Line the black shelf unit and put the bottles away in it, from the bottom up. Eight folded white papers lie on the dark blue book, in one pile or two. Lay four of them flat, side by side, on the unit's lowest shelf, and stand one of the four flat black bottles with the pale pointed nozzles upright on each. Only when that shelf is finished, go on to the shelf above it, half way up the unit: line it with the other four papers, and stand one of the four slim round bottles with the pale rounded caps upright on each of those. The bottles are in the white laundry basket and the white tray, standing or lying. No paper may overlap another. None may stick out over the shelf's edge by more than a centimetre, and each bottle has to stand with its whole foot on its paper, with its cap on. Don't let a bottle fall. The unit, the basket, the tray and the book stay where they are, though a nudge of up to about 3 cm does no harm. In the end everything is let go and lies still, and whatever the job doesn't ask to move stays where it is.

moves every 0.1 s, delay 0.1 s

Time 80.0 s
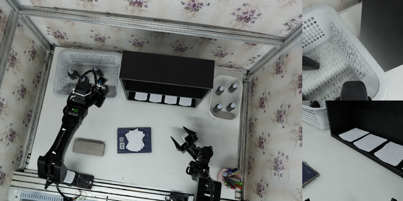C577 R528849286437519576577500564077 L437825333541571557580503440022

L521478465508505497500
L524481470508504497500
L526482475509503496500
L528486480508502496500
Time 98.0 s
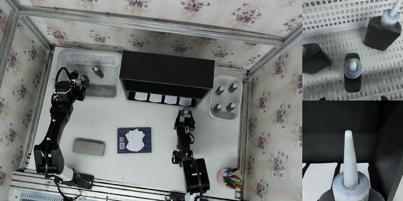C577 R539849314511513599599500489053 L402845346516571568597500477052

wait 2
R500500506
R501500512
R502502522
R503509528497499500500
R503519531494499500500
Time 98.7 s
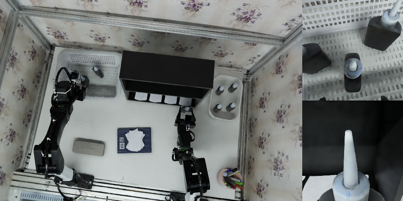C577 R540845317512508599599501488053 L402845346516571568597500477052

R503525528492498500500
R500526521491497500500
R498526517491497500500
R497525515492497500500
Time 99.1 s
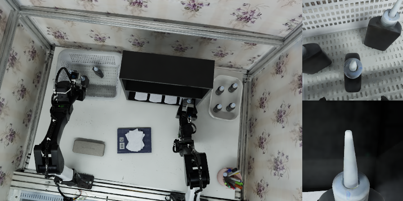C577 R542844328514506599599502486053 L402845346516571568597500478052

R496524515492497500500
R496524513492497500500
R497523510493497500500
R497523508493497500500
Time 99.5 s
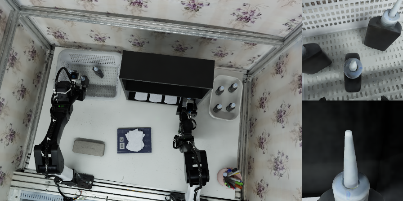C577 R542845332513507599599502487053 L402845346516571568597500478052

R497525508493497500500
R497525508493498500500
R496524508493498500500
R496523505493498500500
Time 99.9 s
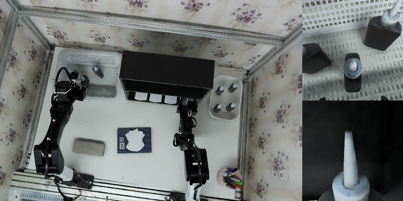C577 R543845335513507599599502487053 L402845346516571568597500478052

R496524504493498500500
R497524503493498500500
R497524502493498500500
R496524502493497500500
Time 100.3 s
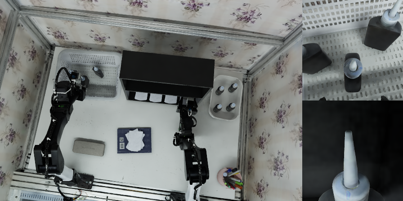C577 R543845335513507599599502487053 L402845346516571568597500478052

R496524502492497500500
R496523501492497499500
R496521500492498499500
R498511499496499500500
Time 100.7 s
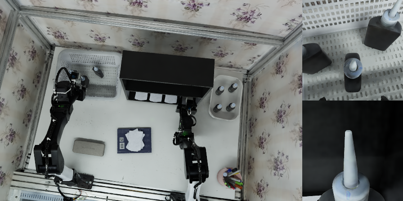C577 R542850336511512599599501488053 L402845346516571568597500478052

R500498499
R501494500
R500494500
R500494500
R500494500
R500494500
R500494500
R500494500
R500494500
R500494500
R500495499503500500500
R500495500504500500500
